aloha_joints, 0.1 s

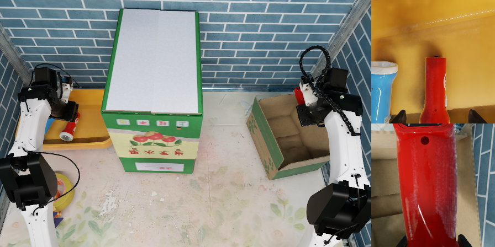R joints -13 116 119 -63 6 -25, 478 -432 224, 44 -20 -87, 11 -96 27, 45. L joints 9 141 134 -61 1 16, 559 386 103, 37 4 -93, -12 -99 -9, 60. Camera -5 5 963, 52 -5 -85, -2 -100 4
[0.153, 2.458, 2.345, -1.071, 0.017, 0.284, 0.64, -0.231, 2.032, 2.069, -1.103, 0.105, -0.428, 0.48]

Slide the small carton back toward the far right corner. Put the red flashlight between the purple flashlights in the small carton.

[0.161, 2.464, 2.339, -1.095, 0.004, 0.288, 0.65, -0.247, 2.065, 1.855, -0.970, 0.108, -0.436, 0.28]
